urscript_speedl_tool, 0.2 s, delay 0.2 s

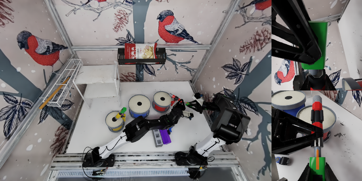R 407 711 463, -72 53 45, 52 -2 86, 24. L 351 707 493, 51 -1 86, -17 98 11, 22. Camera 879, 0 76 65, 100 0 0

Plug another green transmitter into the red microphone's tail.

speedl(in_tool([0.012, 0.001, 0.013, 0.03, 0.00, -0.03]), a=5) # right
rq_move(255) # right
speedl(in_tool([-0.003, -0.001, 0.001, 0.00, 0.00, 0.00]), a=5) # left
rq_move(255) # left
